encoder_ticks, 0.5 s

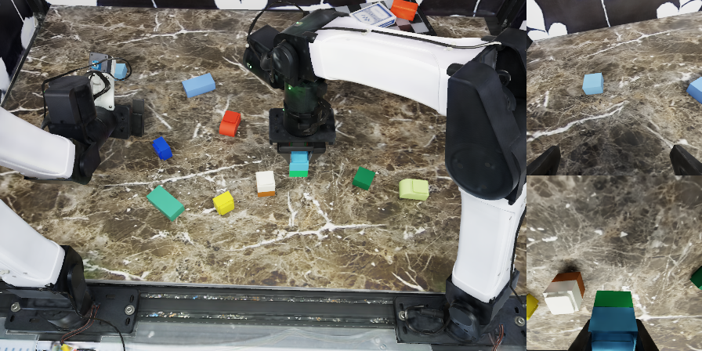R joints 46 111 90 -71 -1 44, 250 -51 89, -4 -2 -100, 2 -100 2, 30. L joints -1 90 22 42 -2 10, 382 303 70, 89 2 -45, -5 -99 -16, 93. Camera -152 -1 689, 52 2 -86, 3 -100 0
2572,3315,3067,1241,2041,2546,30,2035,3076,2295,2527,2020,2156,93

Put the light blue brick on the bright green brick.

2574,3295,2937,1386,2046,2475,19,2035,3076,2295,2527,2020,2156,93
